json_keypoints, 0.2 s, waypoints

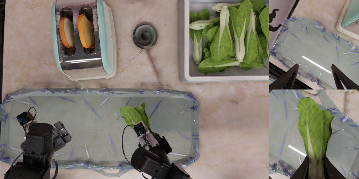R 239 -10 77, 45 24 -86, 51 -86 2, 30. L 261 309 145, 34 21 -92, 51 -86 -1, 88. Camera 366 10 953, 4 3 -100, 0 -100 -3
{"right": {"points": [185.1, -39.5, 180.3, 226.0, 11.5, 76.6, 251.8, -31.8, 77.7]}, "left": {"points": [220.0, 283.8, 255.4, 288.2, 262.0, 145.0, 233.6, 355.0, 145.6]}}

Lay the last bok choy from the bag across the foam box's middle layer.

{"right": {"points": [185.2, -39.9, 190.1, 226.7, 11.7, 87.4, 250.8, -27.2, 87.8]}, "left": {"points": [220.0, 283.6, 255.3, 288.6, 261.2, 144.9, 233.2, 355.6, 145.6]}}
